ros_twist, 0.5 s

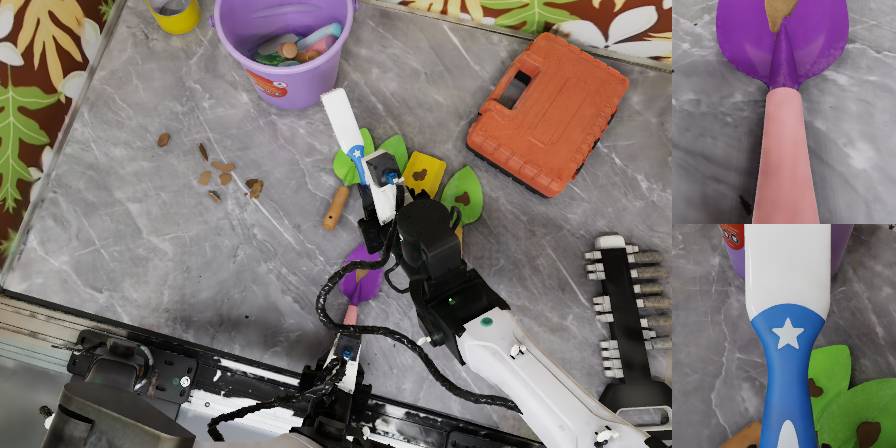R 349 5 125, 66 56 -50, 65 -76 1, 22. L 108 -15 16, 72 0 -70, -2 -100 -2, 25. Camera 146 3 756, 21 6 -98, 25 -97 0

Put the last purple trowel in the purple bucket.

right_twist: {linear: {x: -0.002, y: 0.046, z: 0.019}, angular: {x: -0.04, y: -0.03, z: 0.35}}
right_gripper: {position: 0.000}
left_twist: {linear: {x: -0.021, y: 0.002, z: 0.035}, angular: {x: 0.00, y: -0.01, z: 0.00}}
left_gripper: {position: 0.000}
